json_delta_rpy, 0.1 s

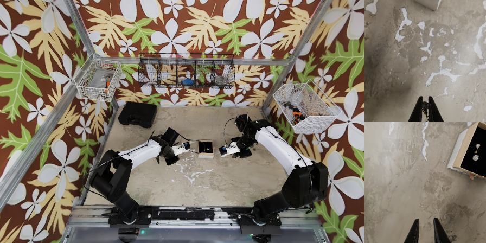R 257 -205 152, -1 18 -98, 96 27 4, 21. L 274 100 67, 14 -31 -94, -93 -38 -2, 10. Camera -116 60 885, 63 0 -78, 1 -100 0

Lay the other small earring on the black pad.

{"right": {"grip": 0.21}, "left": {"position": {"x": 3.4, "y": -7.8, "z": 4.2}, "rotation": {"roll": 0.0, "pitch": -0.3, "yaw": -2.7}, "grip": 0.06}}
